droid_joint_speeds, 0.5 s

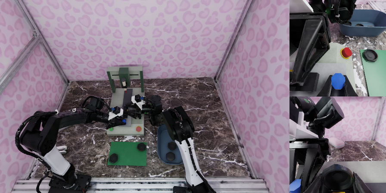R joints 28 137 76 64 -68 3, 385 80 121, -11 99 2, 99 11 -3, 46. L joints -13 98 49 -8 54 52, 313 86 95, 11 -87 -48, -99 -12 0, 19. Camera -123 -116 898, 62 10 -78, 12 -99 -3

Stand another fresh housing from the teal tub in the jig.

[0.00, 0.07, 0.00, 0.06, 0.00, 0.00, 0.62, 0.00, 0.00, 0.00, 0.00, 0.00, 0.00, 0.86]
